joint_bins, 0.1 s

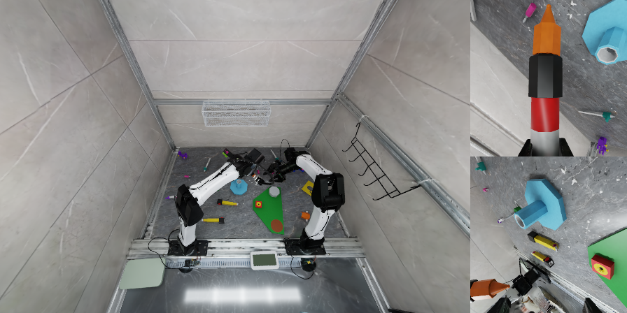R joints 5 110 87 -66 -50 25, 351 -144 158, -7 77 -64, -36 -61 -70, 61. L joints -50 108 109 -62 -26 90, 353 3 250, 61 -5 -79, -58 66 -48, 20. Camera -122 65 910, 65 -1 -76, -1 -100 0

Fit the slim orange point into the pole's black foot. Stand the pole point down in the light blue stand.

132 135 133 131 126 128 163 126 134 135 121 121 127 0
